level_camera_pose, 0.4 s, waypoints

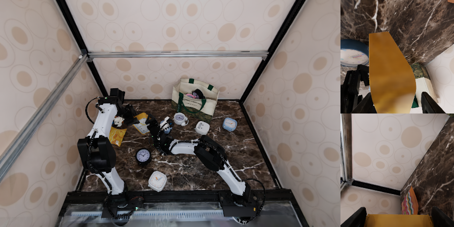R -102 718 543, -24 8 97, 35 94 0, 83. L -199 676 520, 41 85 32, -37 -17 91, 59. Camera 882, 1 77 64, 100 -1 0
R475679386476508597535594500083 L450669380541585532463483591059

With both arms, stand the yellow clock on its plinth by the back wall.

R475679386476508597535594501043 L451669380541585532462484591000
